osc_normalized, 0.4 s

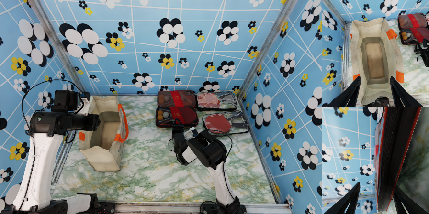R 456 -100 62, 99 3 -12, -12 -4 -99, 67. L 289 291 329, 56 -5 -83, -8 -100 1, 60. Camera -101 -17 914, 63 1 -78, 2 -100 -1

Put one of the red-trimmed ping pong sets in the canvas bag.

[0.078, 0.001, -0.021, -0.003, 0.106, -0.003, -0.37, 0.119, -0.179, 0.032, -0.435, 0.054, -0.025, -0.29]
